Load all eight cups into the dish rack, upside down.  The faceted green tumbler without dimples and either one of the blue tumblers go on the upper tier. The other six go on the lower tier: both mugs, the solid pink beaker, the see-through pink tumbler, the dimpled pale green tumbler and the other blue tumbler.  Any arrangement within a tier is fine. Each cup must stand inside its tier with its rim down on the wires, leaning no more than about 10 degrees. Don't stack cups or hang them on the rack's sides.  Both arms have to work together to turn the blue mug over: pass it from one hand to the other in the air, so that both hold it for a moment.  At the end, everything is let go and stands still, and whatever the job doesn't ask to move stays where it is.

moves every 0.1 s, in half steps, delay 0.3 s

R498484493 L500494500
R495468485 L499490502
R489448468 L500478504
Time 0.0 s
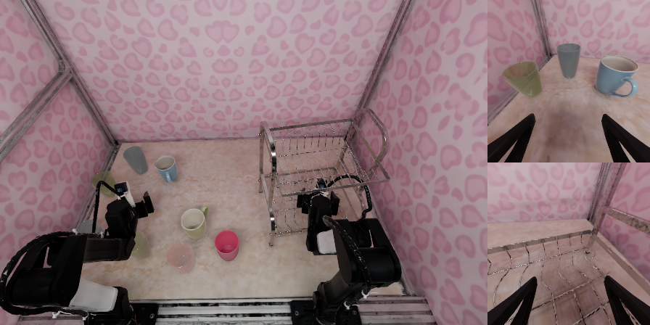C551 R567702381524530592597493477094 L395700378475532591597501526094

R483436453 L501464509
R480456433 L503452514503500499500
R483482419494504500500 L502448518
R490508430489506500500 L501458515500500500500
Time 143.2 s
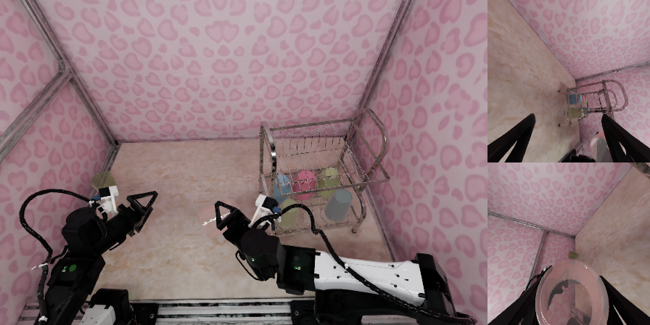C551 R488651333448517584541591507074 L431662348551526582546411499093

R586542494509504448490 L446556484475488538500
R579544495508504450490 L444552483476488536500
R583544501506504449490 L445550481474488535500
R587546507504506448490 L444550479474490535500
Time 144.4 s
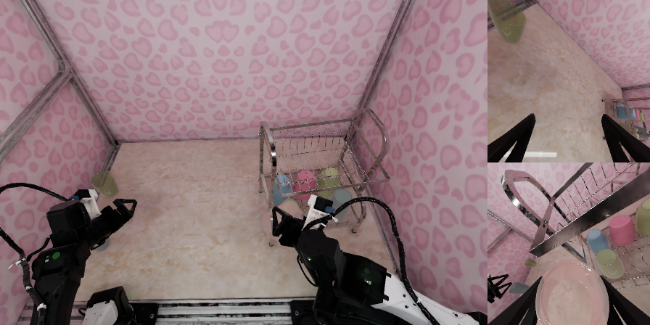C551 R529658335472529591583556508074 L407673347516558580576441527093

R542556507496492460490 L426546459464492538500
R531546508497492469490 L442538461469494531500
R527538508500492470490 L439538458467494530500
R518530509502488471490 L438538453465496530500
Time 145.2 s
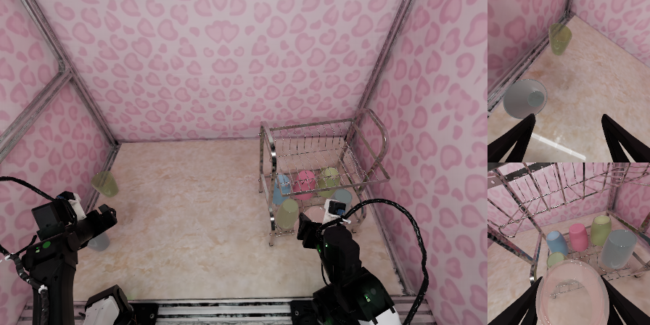C551 R551672339495538592598522496074 L385679342486572568585474545093

R510498514512492485490 L469528458471498515500
R501494513511490487490 L478526462475500510500
R500494513512490492490 L484524464476500506500
R500492511512492492490 L487522465479498505500
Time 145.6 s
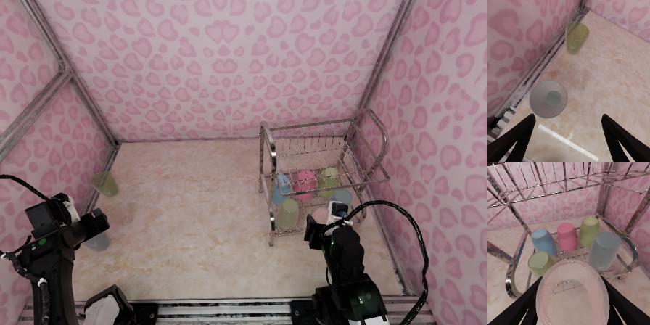C551 R558675340502537593599509494074 L377682339476576560586489549093

R504492512511496493490 L490522469480498503500
R502492511511494493490 L492522469480498503500
R504492512511494493490 L491522467480498503500
R503492510510496495490 L494520470482498502500
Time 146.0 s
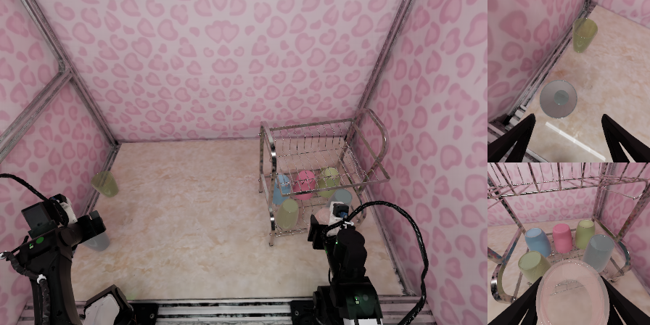C551 R560676340504535593600504494074 L375682338473578557587494549093

R492490510509494499490 L498518471483498500500
R486488510508492501490 L504516474484498498500
R488490508507492503490 L505516474486498497500
R488490508507494503490 L505516474486498497500
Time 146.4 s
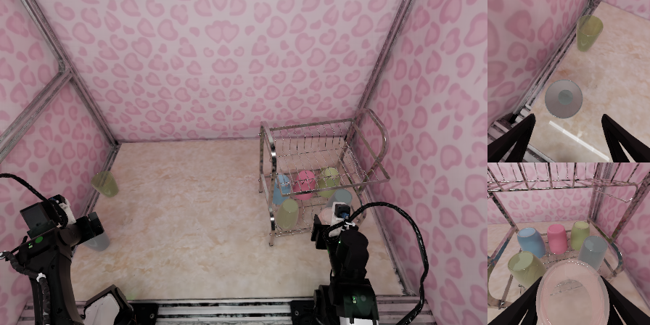C551 R563677341507534594600499492074 L373683337471578555587498550093

R488492508506494502490 L507518475486500497500
R492492505506496502490 L506516479486500497500
R496494505 L504512484491500496500
R497498503 L502506490
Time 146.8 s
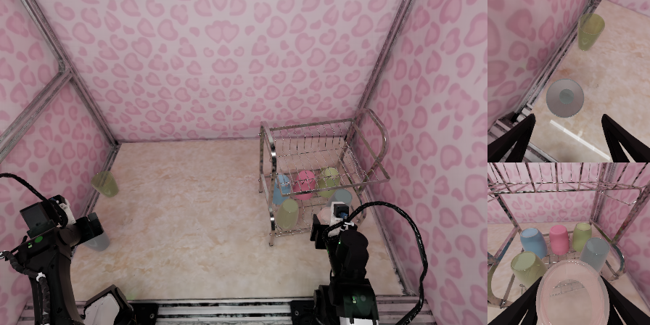C551 R561676341505532595600499495074 L373684335470580553587499550093

L501504496
hold
hold
hold
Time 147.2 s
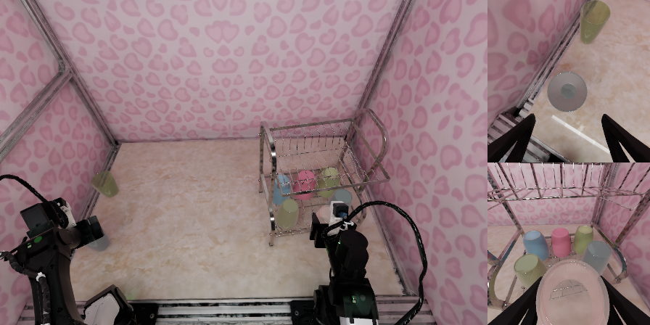C551 R561675342504530595600499496074 L373685333471582549586500550093

hold
hold
hold
hold
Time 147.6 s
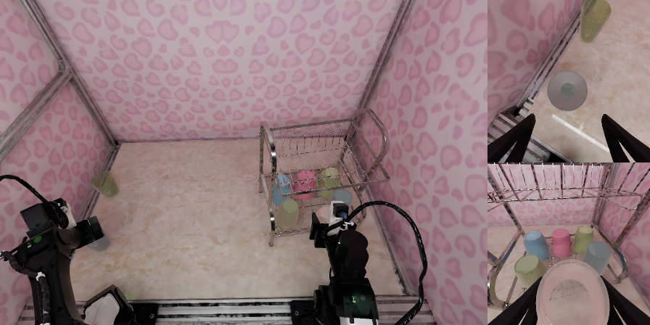C551 R561675342504530595600499496074 L373685333471583549586500550093

R498510512500496500490 L495500509
R495518526500492500490 L490502515
R494526545501488498490 L480506531503498503500
R493526557503484497490 L471508543505498504500
R490514571508480495490 L464512557507498505500
R488502579515478493490 L459518564509498505500
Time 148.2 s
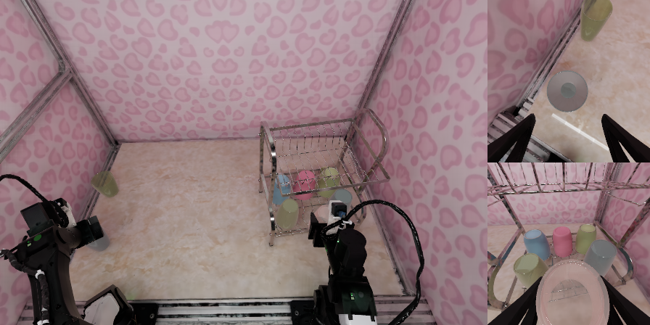C551 R560679345501533594600501499074 L373687334472584547586500550093

R485488586520478493490 L462526561511498506500
R485478584524480492490 L467532554511498506500
R491472563522486493490 L478524536511498506500
R494484538522490493490 L492532516506498502500
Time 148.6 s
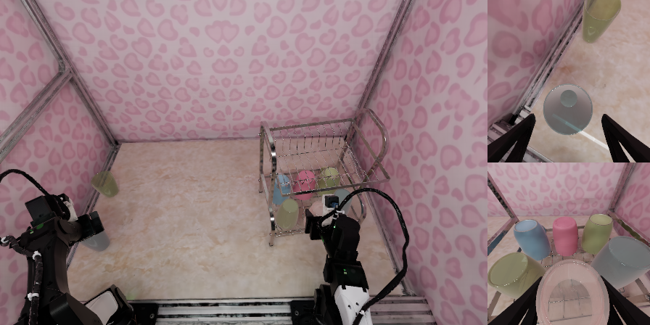C551 R559687354494538592600502506074 L368691341474585546587500550093

R499486521522494493490 L502534501
R500500513517496494490 L507536494
R501508509512498496490 L508532490
R502500507510498495490 L505522493
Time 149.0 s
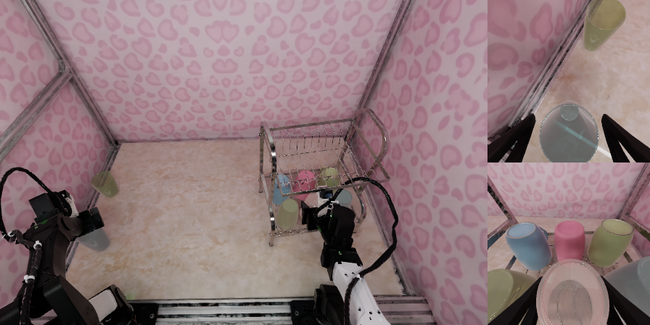C551 R557690363487534593599501513074 L365695346472583548587500550093

R504496506510498495490 L504514495
R505494504510500495490 L505514493
R504502501508500496490 L508518490
R504508501506500496490 L509520488500498500500
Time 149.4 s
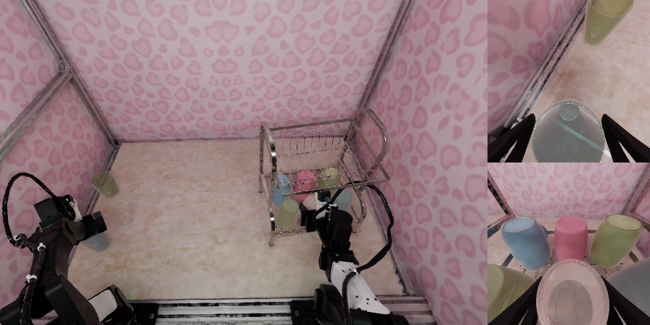C551 R557694364487533594599500514074 L366699345472583548587500550093

R504508501 L506520489
R504510500 L505516491
R505510498 L505514493
R505508498 L504510495
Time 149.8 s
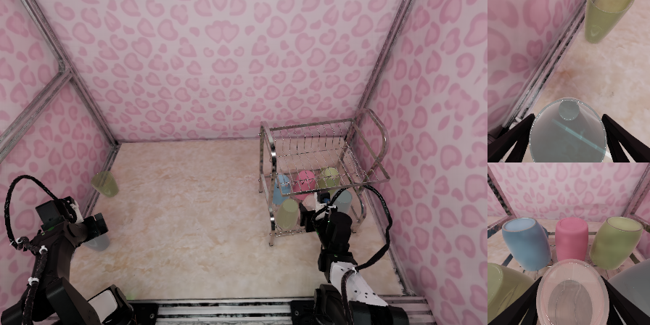C551 R557694364487529595599499514074 L367700344472583548587500550093

R505508498 L504510495
R505508498 L504510495
R505510498 L504510495
R505508498 L503508497
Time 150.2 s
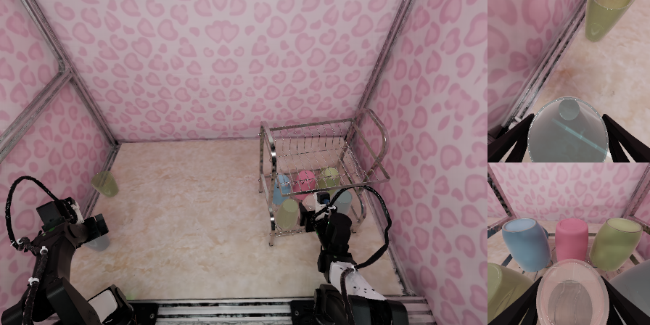C551 R557694364487528595599499514074 L367701343472583548587501550093

R503508497
R503508497
R501508496
R501508496
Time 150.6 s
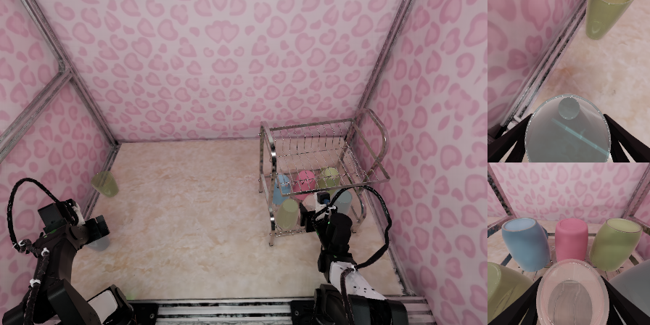C551 R557694364487528595599498515074 L367702343471583548586501550093

R501508498
R501508498
R499508497
R499508497
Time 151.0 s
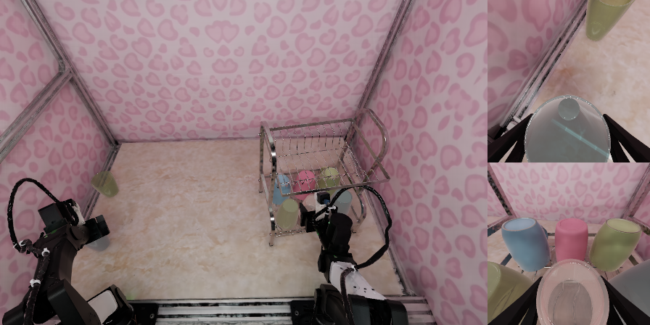C551 R557694364486528595599497515074 L367702343471583548586500551093

R499508497
R499508497
R501506498
R501506498497500501514 L501500498500500500460
R501506498497500501513 L501500498500500500460
R499506497497500501512 L501500498500500500460
R501492503 L500500500500500500460
R502482507 L500500500500500500460
R502482507506500500500
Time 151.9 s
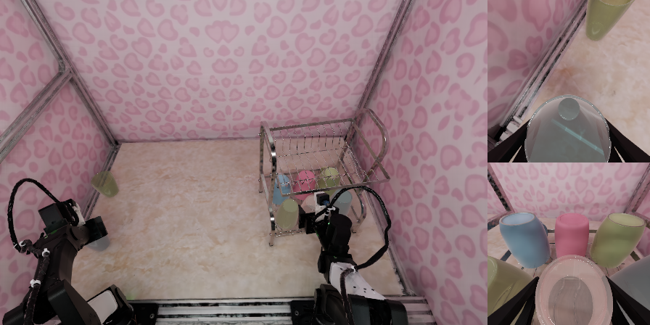C551 R557697363486531594599498515085 L367702343471583548586500551079

R503468499506500500500 L500494500
R504454489507500498500 L499486502
R505446474504502500500 L508462507503500497490
R504450465 L517438513507502494490
R502464460493506502500 L536422524515502489490
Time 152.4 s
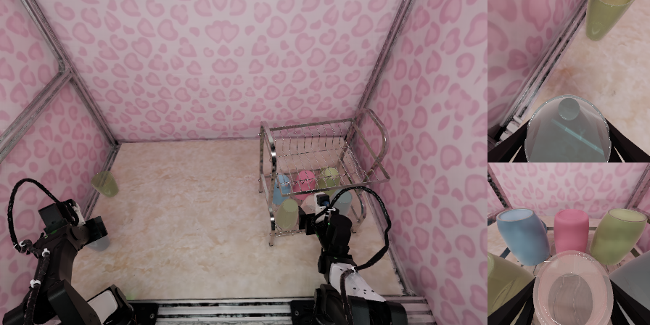C551 R557696362487531594599498514085 L367702343471583548586500551079

R500476460488508504500 L552418532521502484490
R501484464485508505500 L560436529520502480490
R503476458485512505500 L570452529521502474490
R506470451485516507500 L577460529524502471490
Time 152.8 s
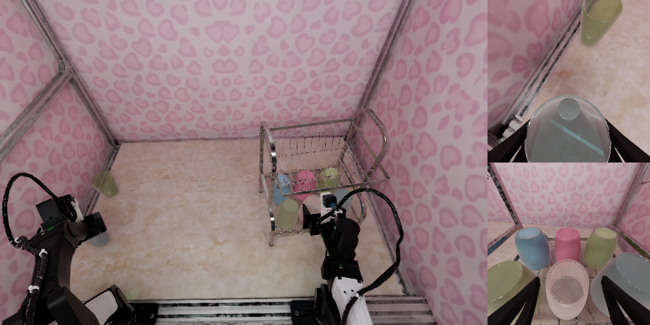C551 R559686358490524596599496511085 L370695345473581551587498550079

R505472457489514507500 L567464527521502474490
R496476449488514515500 L569466526524502471490
R485486443485514522500 L576472526523504466490
R483488449488512521500 L566476523519504471490
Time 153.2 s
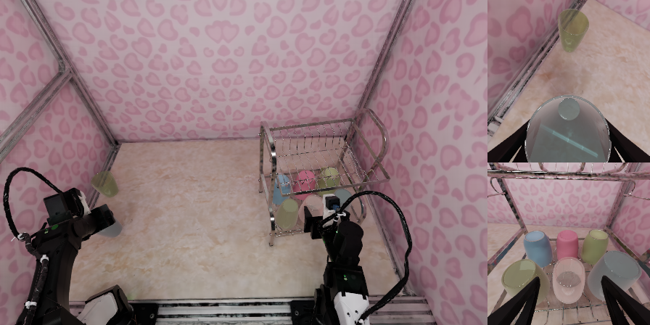C551 R558677350494525597600497507085 L382688349483578561587483546079

R479492460491510531500 L570476524522504470490
R475506471489510541500 L574472530525504467490
R478506479491508535500 L562474528521504472490
R472500483493508540500 L566466529525506469490
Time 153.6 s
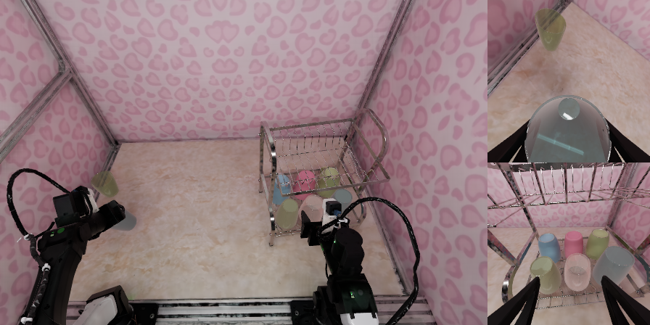C551 R554675343492528596600506506085 L392686351494574567585468543079

R469496486496508545500 L572462531527506467490
R474490490499508538500 L560466527523506472490
R469488492499508542500 L567460527526506469490
R465490497498508546500 L570452529528506466490
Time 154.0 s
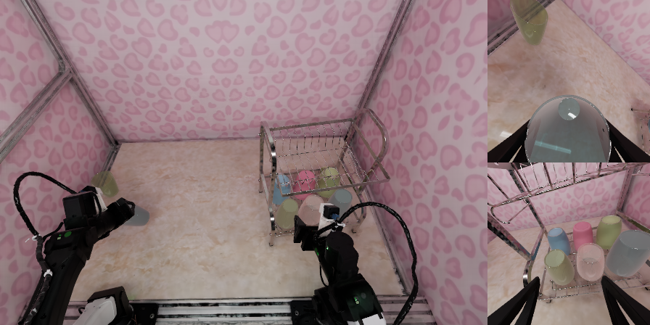C551 R546678340484532593597524509085 L403684353506569573580454538079

R471492498499506538500 L559458524525506473490
R461488502497506542500 L561452525526506469490
R449484504495508547500 L567446527528506466490
R425480500494502551500 L579442528531508463490
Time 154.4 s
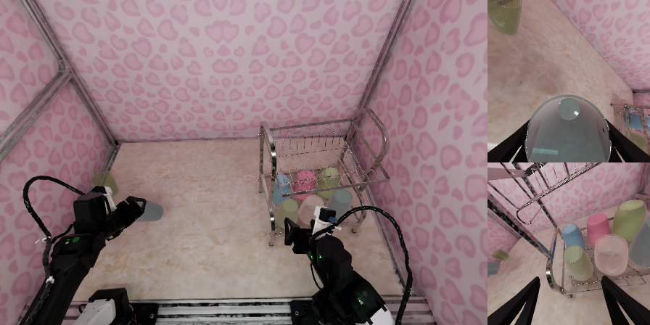C551 R537677338473530591590542513085 L414682355518561577575440530079

R423476501494504555500 L582436527534510461490
R449472504497512548500 L557438526529504468490
R449466504499512549500 L553434524529502468490
R442462502498510551500 L554430522532502467490
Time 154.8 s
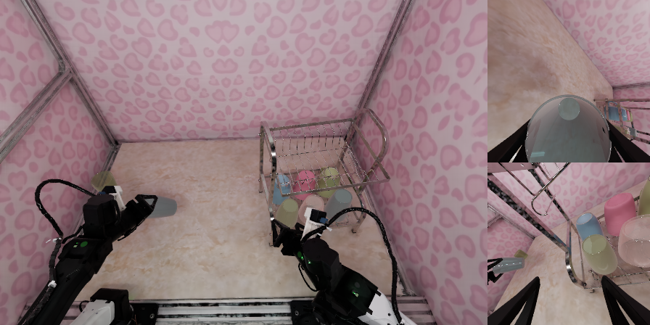C551 R526677336463531588580558513085 L425679357530551580566428521079

R442464500498508546500 L551436519528504470490
R437458502495506547500 L551434517529504468490
R433448503495506554500 L554426516530504466490
R441444503496506550500 L548434514526504469490
